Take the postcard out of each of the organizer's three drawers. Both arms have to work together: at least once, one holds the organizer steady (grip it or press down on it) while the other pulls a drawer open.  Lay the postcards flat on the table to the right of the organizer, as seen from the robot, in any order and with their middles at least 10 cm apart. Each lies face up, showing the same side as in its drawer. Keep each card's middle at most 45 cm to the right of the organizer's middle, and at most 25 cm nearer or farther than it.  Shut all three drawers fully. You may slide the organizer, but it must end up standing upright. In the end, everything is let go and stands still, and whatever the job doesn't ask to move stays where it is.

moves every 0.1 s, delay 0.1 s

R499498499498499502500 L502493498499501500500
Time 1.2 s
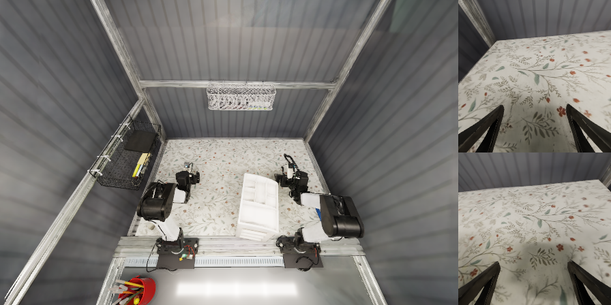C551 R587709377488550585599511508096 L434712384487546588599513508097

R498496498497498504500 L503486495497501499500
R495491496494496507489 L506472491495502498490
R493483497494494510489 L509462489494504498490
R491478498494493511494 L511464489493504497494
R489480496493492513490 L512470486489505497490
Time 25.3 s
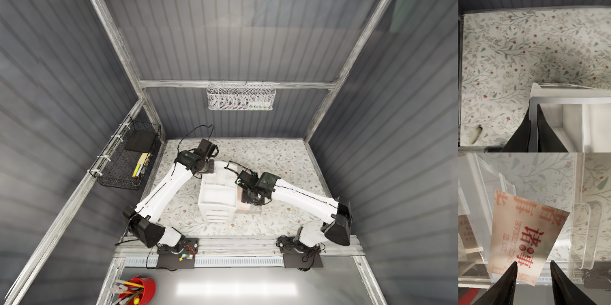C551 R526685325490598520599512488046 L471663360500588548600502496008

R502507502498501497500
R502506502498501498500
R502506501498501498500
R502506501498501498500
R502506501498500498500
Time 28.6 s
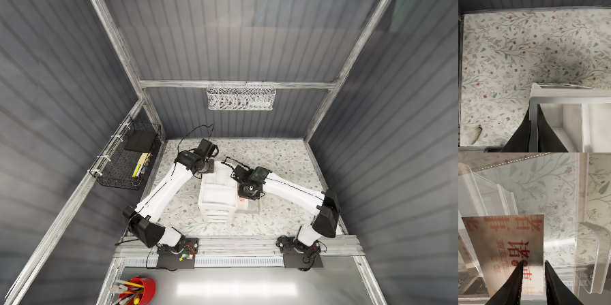C551 R523687333495598517598508482028 L471663360500587549600502496008

R495501516501503501500
R495501512501503502500
R494501509502502502511
R494500508502502502511
R494501508501502502507
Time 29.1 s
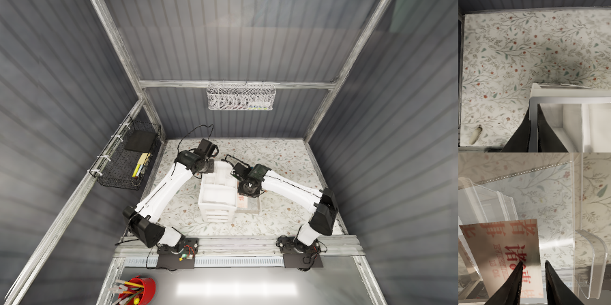C551 R524687335495598518598508481036 L470663360499587549600503497008

R494501507
R494501507
R494501507
R495497507
R497494508501501502500
R497492512501498505505
R496490515501495507505
R496489515500492508507
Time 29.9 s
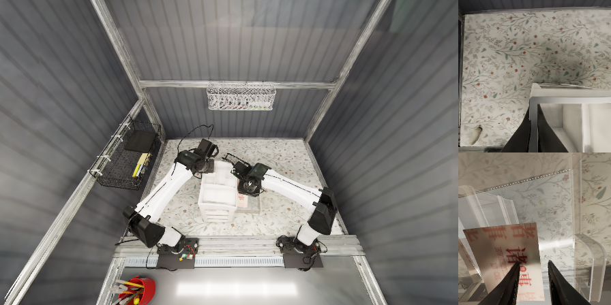C551 R524687338494598519597510479041 L470663361500587549600502496008

R495488511499490508505
R494488508498490508500 L499501498
R493489505499491507500 L499502497
R493489504499491507500 L498502496
R493490504498491507500 L498503496
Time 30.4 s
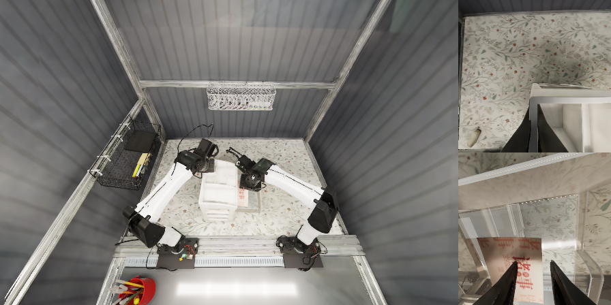C551 R524686342487598517598515486045 L471662361500587550600502496008

R494490504498492506500 L498503496
R494490504499493506500 L498502496
R494490502499493506500 L498503496
R494491500499494505500 L498502497
R495491499499495504500 L498502497
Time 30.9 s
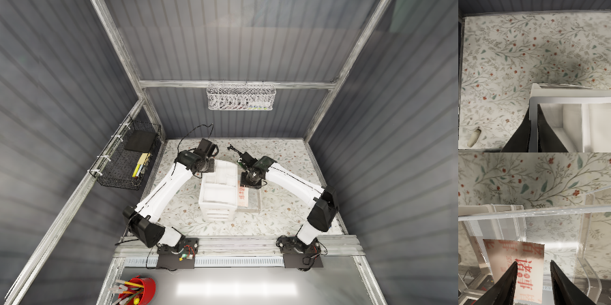C551 R524685345484597516598518491045 L471662361500587550600502496008

R494491498500496504500 L498502497
R495492498500497503500 L499502496
R495492498500497503500 L499502497
R496492498500498503500 L499502497
R498495498 L498502497
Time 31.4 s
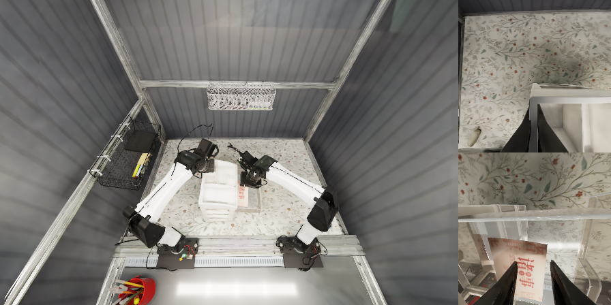C551 R523684345481597516598520493045 L471663361500587550600502497008

R500497498 L499502498
R501498498
R501498499
R501498499
R501498499
R501498499
R501498500
R501498500
R501498500
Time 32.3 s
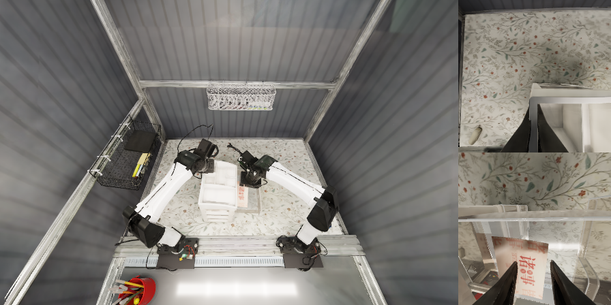C551 R523684344480597514598521494045 L470663360499587549600502497008

R500498500
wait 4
R500501502
R500503504499501500500
R501504506
R501506508499502499500
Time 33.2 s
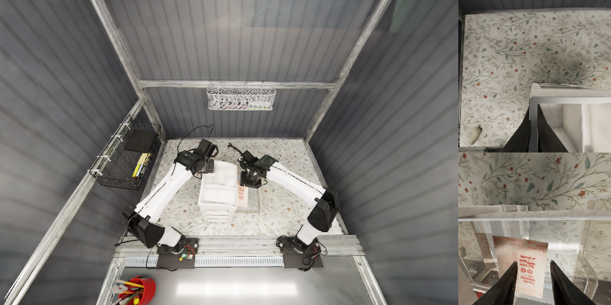C551 R523683345480597515597521493045 L470663360500587549600502497008

R500508507
R499510505498501498500
R499513504497500497500
R499515504497500497500
R499517503496500496500
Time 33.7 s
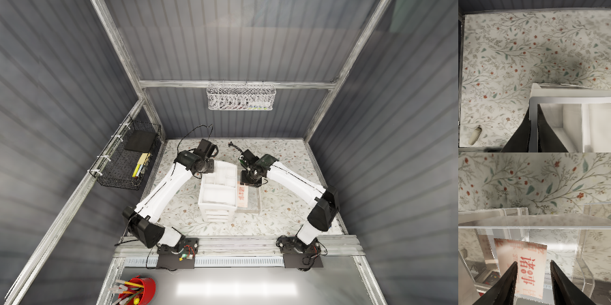C551 R523683346480597515597522493045 L470663360500587549600502497008

R500517503496500496500
R500517503496500496500
R500517502496500496500
R500516502496500497500
R500516502496500497500
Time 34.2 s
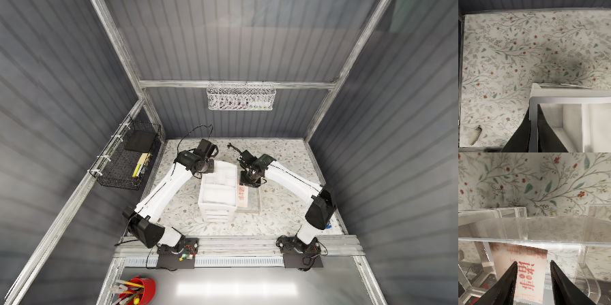C551 R523685346482597513598519492045 L470663361500587549600502497008

R501517502496500496500
R501518502496500496500
R500516502496500496500
R501514502497500497500
R501514502497500497500
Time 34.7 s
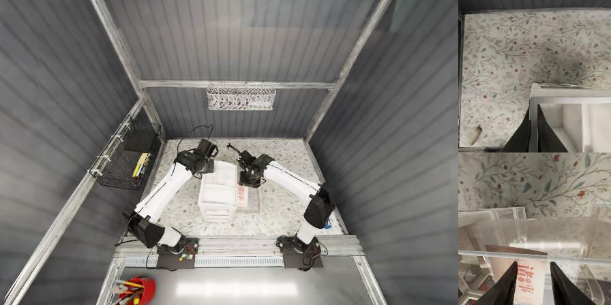C551 R523687346483598512598518492045 L470663361500587549600502497008

R501514501497500497500
R501514501497500497500
R500500500500500500500
R500500500
R500499499
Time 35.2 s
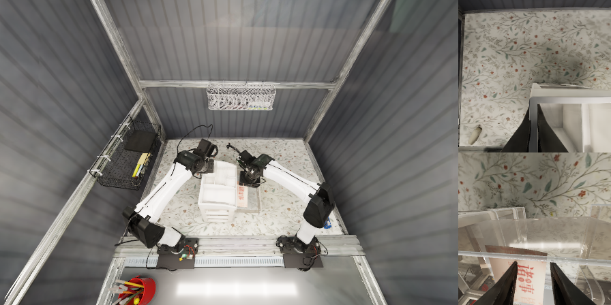C551 R523687346483598512598519492045 L470663361500587549600502497008

R500498499
hold
R499498499
R499498499
R498498499500499500493
R497498499500499500493
R496498499500499500492
R496498499
R496498499501499501494
R495498499
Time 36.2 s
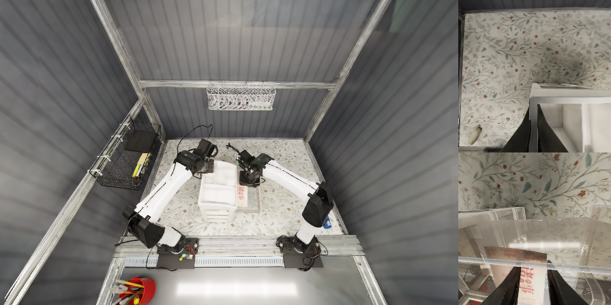C551 R523687346483598511598518492034 L470663361500587549600502497008

R495498499501499501494
R494499499
R493499499501498501494
R492498499
R492499499501499501500
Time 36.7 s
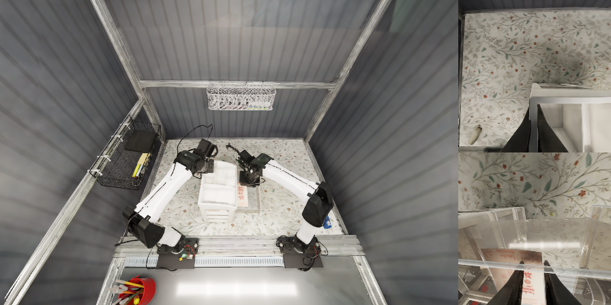C551 R522687347483598511598518492025 L470663361500587549600502497008

R493500499501501501500
R494500499
R493500499501501502500
R491499499501500507500
R488497499502500512500
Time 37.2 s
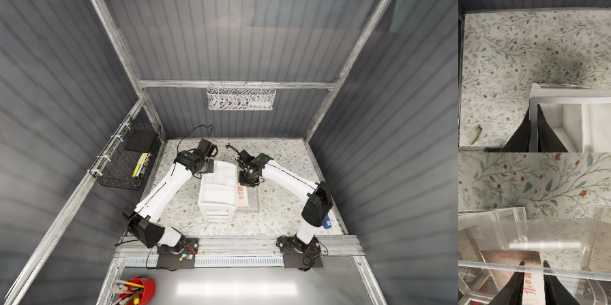C551 R521687347482598512598519491025 L470663361500587549600502497008

R489494498502500517500
R490491498503501521500
R490488497503501524500
R490484497503501526500
R488480498503502527500
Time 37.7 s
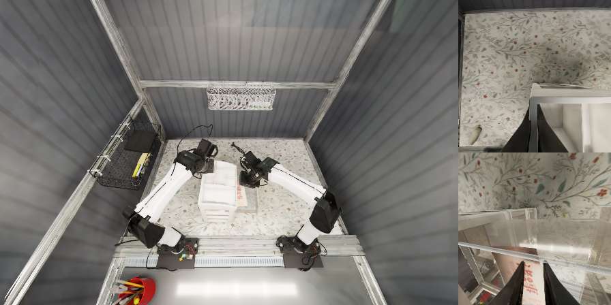C551 R519686346463591516592539491025 L470663361500587549600502497008

R487477499504502528500
R488476501505502528492
R490475501505502528492
R489475501504501524495
R487473501504500520500
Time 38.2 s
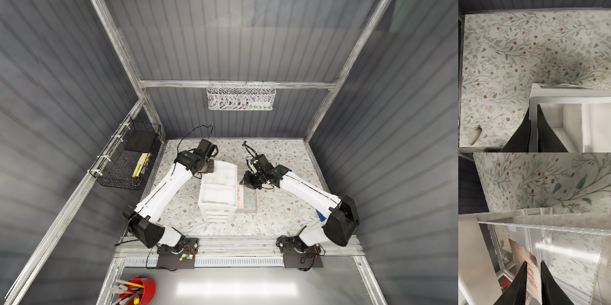C551 R518681346440577521577563489017 L470663361500587549600502497008

R484477501503500516500
R484481501503499513500
R488486500503499510500
R491489500503499508500
R496494499503499506482
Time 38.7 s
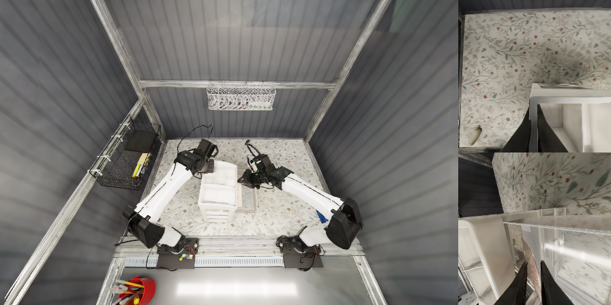C551 R514678347433570522570571489017 L470663361500587549600502497008

R499498498503499505482
R505493498503499504495
R515498496
R527494495498501500500
R539489495
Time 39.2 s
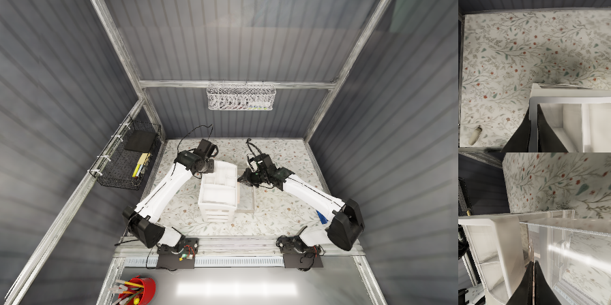C551 R514676348429566523566574491001 L470663361500587549600502497008

R544484494501500505499
R541480491502497510499
R537477488503495514499
R532473488503494516499
R525471488504494517499
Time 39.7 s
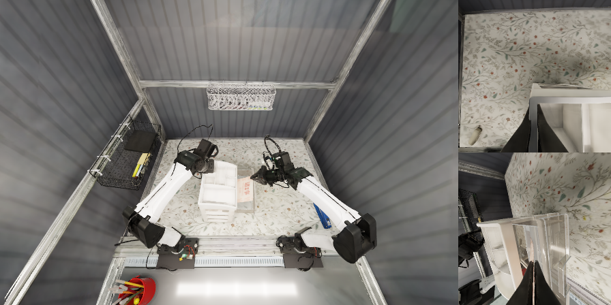C551 R533670349425560527559580487001 L470663361500587549600502497008

R519471487504493517499
R512475486504493515499
R508479487504493513499
R503485488504494509499
R500489489504495506499
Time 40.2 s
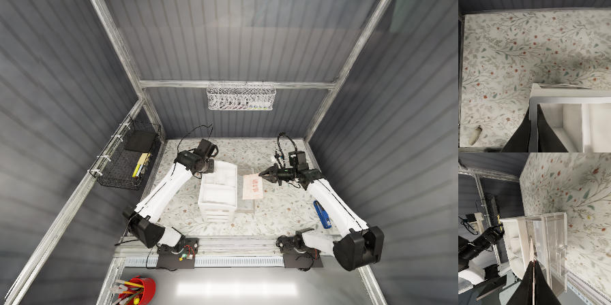C551 R539663348416548527547588489001 L470663361500587549600502497008

R499492490503496504499
R499493491503497503499
R499494492503497503499
R500494493504497503499
R500494494504498502499
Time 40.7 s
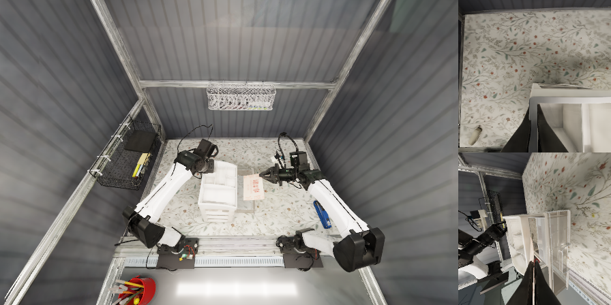C551 R539662346415546525545589490001 L470663361500587549600502497008

R500495498503498502499
R500498500
hold
R500501502
R500501502
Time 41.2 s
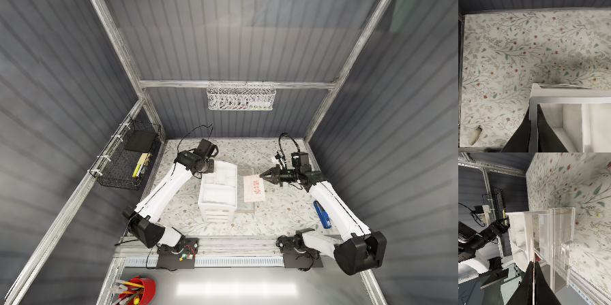C551 R539660345413543525543590494001 L470663361500587549600502497008

R500501502
R500501502
hold
hold
hold
hold
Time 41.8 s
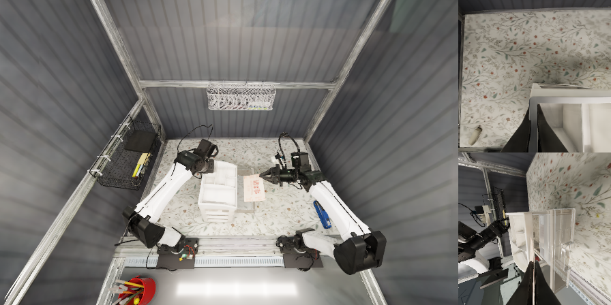C551 R539661346413543525543590494001 L470663361500587549600502497008

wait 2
R506500503
R513501507500502500499
R525501513
R532500515500502501499
R531498514
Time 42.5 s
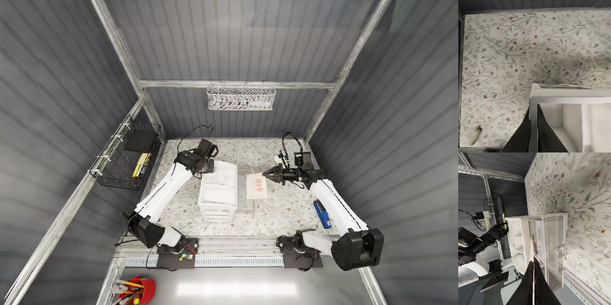C551 R547663351415544529543590491001 L470663361500587549600502497008

R531497511501499502499
R531496510502498502499
R534496511502499502499
R522496505501498502499
R521496504500497502499
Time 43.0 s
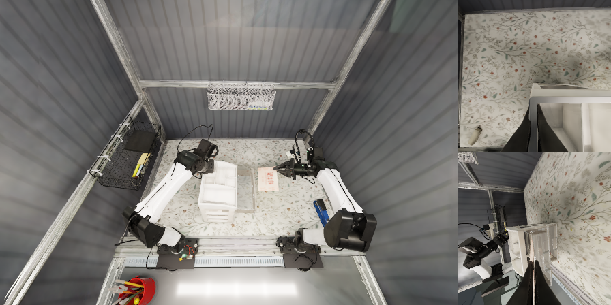C551 R562664360416543534542590490001 L470663361500587549600502497008

R524496506500497503499
R532497512500499503499
R522499506500499503499
R517504504499498503499
R516508506500497503499
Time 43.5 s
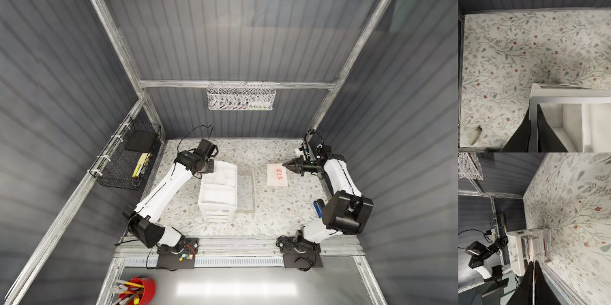C551 R573666365416542535542590491001 L470663361500587549600502497008

R516508509500497504499
R514519510499497503499
R507525509499496503499
R504525509499496503499
R502530511500496503499
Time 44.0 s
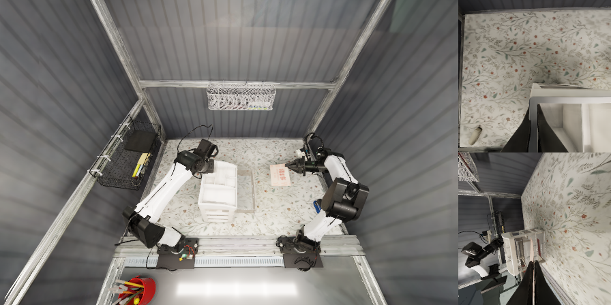C551 R580676370415541532541591491001 L470663361500587549600502497008

R502532512501496502499
R500535512501496502499
R498525508500497502499
R497527508500496502499
R497530508500496502499
